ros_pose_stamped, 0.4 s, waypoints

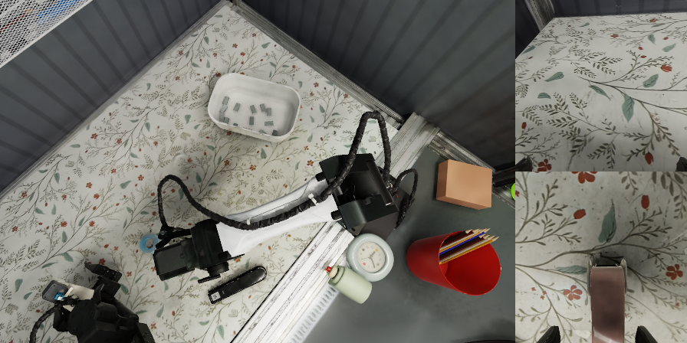R 232 53 52, 16 7 -99, 43 -90 1, 45. L 406 327 62, 88 27 -39, 23 -96 -16, 96. Camera 139 -8 760, 18 -21 -96, -76 -65 0
right_pose: {position: {x: 0.2320, y: 0.0532, z: 0.0521}, orientation: {x: -0.972, y: -0.219, z: -0.084, w: 0.016}}
right_gripper: {position: 0.0449}
left_pose: {position: {x: 0.4061, y: 0.3266, z: 0.0621}, orientation: {x: -0.833, y: -0.055, z: -0.536, w: 0.129}}
left_gripper: {position: 0.0956}

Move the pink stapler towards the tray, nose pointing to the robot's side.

right_pose: {position: {x: 0.2347, y: 0.0511, z: 0.0306}, orientation: {x: -0.971, y: -0.224, z: -0.078, w: 0.019}}
right_gripper: {position: 0.0458}
left_pose: {position: {x: 0.4061, y: 0.3266, z: 0.0623}, orientation: {x: -0.833, y: -0.055, z: -0.536, w: 0.129}}
